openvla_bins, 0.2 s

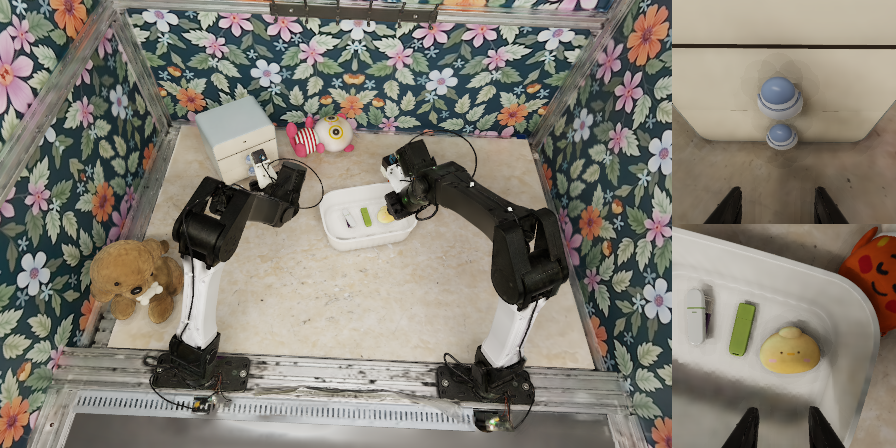R 153 -41 1031, -21 19 96, 89 -38 27, 30. L -205 -118 1126, -48 -42 77, 86 -41 30, 45. Camera 944, 2 -54 -84

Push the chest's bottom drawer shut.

138 128 125 128 128 128 84 128 128 128 128 128 128 128
